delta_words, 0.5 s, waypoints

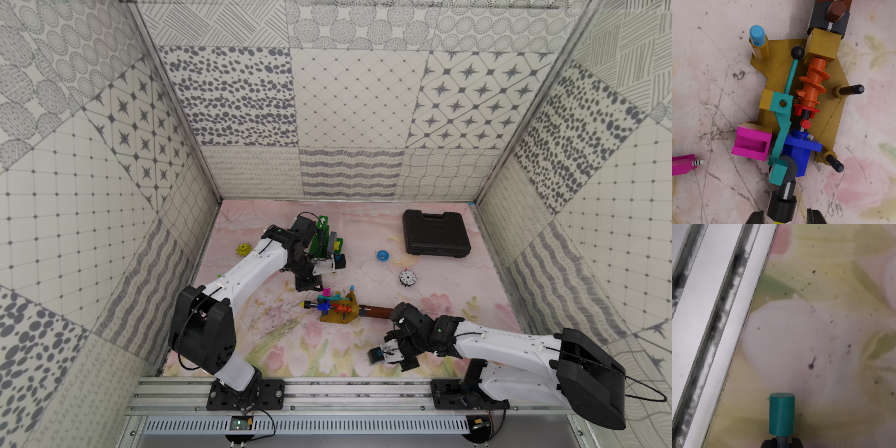R 152 850 197, -52 85 -11, -29 -5 96, 4. L -39 740 375, 40 92 -2, 13 -8 -99, 22. Camera 888, 1 77 64, 100 -2 0

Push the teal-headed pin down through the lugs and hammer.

R left 48 up 98 away 117 tipaway 20 cw 14 tipleft 24 close 4 L right 27 up 42 near 8 tipnear 19 ccw 34 tipright 25 open 1
